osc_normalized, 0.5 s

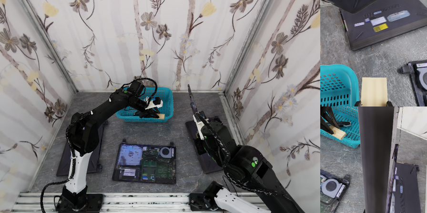R 196 -227 327, 79 13 -60, 31 -92 22, 9. L 396 -51 180, -7 -79 -61, -98 16 -8, 27. Camera -131 -60 885, 64 -1 -77, 0 -100 1

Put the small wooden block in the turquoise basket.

[0.000, 0.000, 0.000, 0.000, 0.000, 0.000, 1.00, 0.668, 0.144, -0.130, -0.047, -0.051, 0.412, 0.96]
